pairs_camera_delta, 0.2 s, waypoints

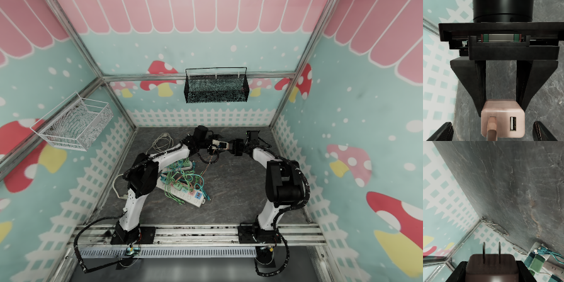R 108 34 847, -66 -5 75, -7 100 0, 40. L 71 21 817, 85 3 52, -6 100 3, 69. Camera 795, 0 -63 -77

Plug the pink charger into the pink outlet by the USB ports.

R: position x=+1 y=+0 z=+0 rotation rx=-0.1 ry=+0.0 rz=-0.6 grip=-40 | L: position x=+15 y=+12 z=+18 rotation rx=-1.8 ry=-1.7 rz=+0.0 grip=+1
